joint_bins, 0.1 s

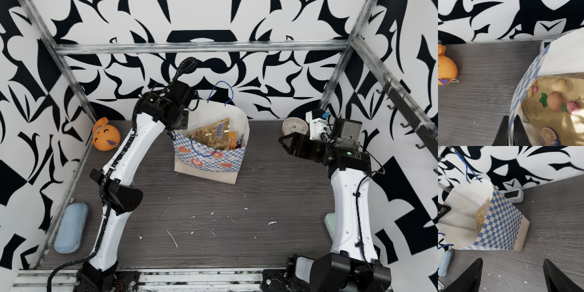R joints -16 72 77 -48 -42 5, 343 -288 318, 71 48 -52, 20 -83 -52, 67. L joints -32 132 157 -83 -28 -22, 478 103 280, 63 17 -76, 5 -98 -19, 4. Camera -122 -58 889, 62 -1 -78, -1 -100 0

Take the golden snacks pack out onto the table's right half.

137 126 126 130 134 139 190 125 125 126 129 123 132 0
